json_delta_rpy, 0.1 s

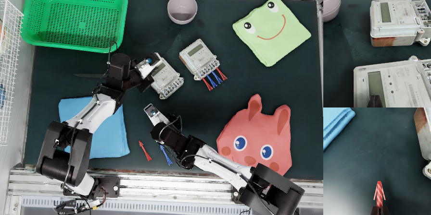R 254 84 37, 51 46 -73, 67 -74 0, 5. L 431 97 69, 49 -65 -58, -81 -59 -2, 0. Camera 175 59 940, 13 1 -99, 4 -100 0

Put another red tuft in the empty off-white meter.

{"right": {"position": {"x": 7.7, "y": -22.6, "z": -0.3}, "rotation": {"roll": 0.1, "pitch": 0.1, "yaw": 0.2}, "grip": 0.00}, "left": {"position": {"x": -0.4, "y": -0.2, "z": 0.3}, "rotation": {"roll": 0.2, "pitch": 0.1, "yaw": 0.0}}}
